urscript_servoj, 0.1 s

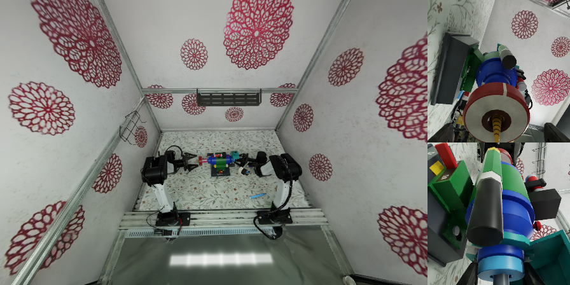R joints 8 116 37 69 -65 -87, 357 -99 105, 28 96 -6, 20 1 98, 39. L joints 9 114 42 40 89 -79, 346 185 105, 16 -99 0, 35 5 94, 82. Camera -137 65 878, 65 -1 -76, -2 -100 0
servoj([0.1334, 2.0296, 0.6487, 1.2030, -1.1393, -1.5130]) # right
rq_move(148) # right
servoj([0.1506, 1.9975, 0.7368, 0.6992, 1.5454, -1.3766]) # left
rq_move(29) # left

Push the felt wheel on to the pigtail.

servoj([0.1334, 2.0296, 0.6487, 1.2020, -1.1390, -1.5119]) # right
rq_move(255) # right
servoj([0.1497, 1.9900, 0.7487, 0.6018, 1.5512, -1.2988]) # left
